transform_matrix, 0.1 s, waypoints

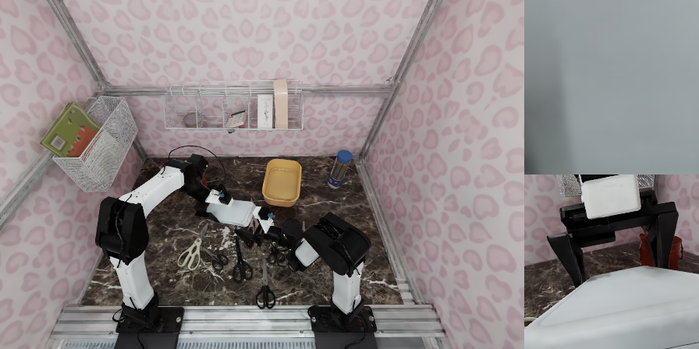R 283 11 150, 43 90 1, 90 -42 -9, 89. L 338 100 136, -12 -56 -82, -93 36 -10, 82. Camera -113 -59 885, 64 1 -77, 0 -100 -1
right matrix: 0.077 0.901 0.427 0.283 -0.046 -0.424 0.904 0.011 0.996 -0.089 0.008 0.150; gripper: 0.089
left matrix: -0.350 -0.929 -0.123 0.338 -0.751 0.356 -0.556 0.100 0.560 -0.102 -0.822 0.136; gripper: 0.082

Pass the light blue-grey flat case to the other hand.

right matrix: 0.082 0.889 0.451 0.294 -0.055 -0.448 0.892 0.018 0.995 -0.098 0.013 0.145
left matrix: -0.345 -0.931 -0.119 0.338 -0.756 0.350 -0.553 0.100 0.557 -0.101 -0.825 0.136; gripper: 0.042
